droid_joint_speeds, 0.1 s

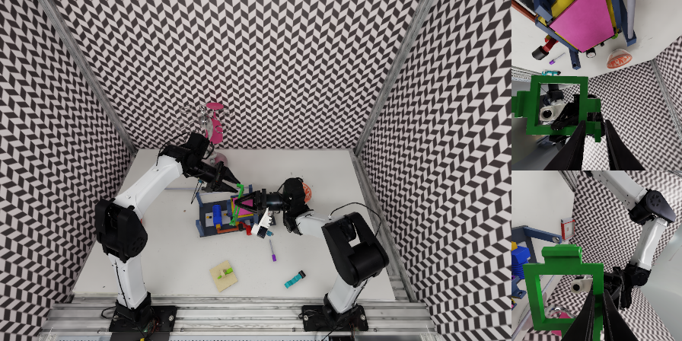R joints 24 98 45 55 -67 -104, 298 -1 216, -1 100 1, -27 -1 96, 12. L joints -22 114 108 -62 53 -101, 360 14 222, -10 -82 -56, 94 -26 22, 25. Camera -107 -60 880, 63 0 -77, 0 -100 -1

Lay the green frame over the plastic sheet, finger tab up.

[0.00, 0.00, 0.00, 0.00, 0.00, 0.00, 1.00, 0.01, 0.01, 0.00, -0.01, 0.02, -0.01, 0.72]
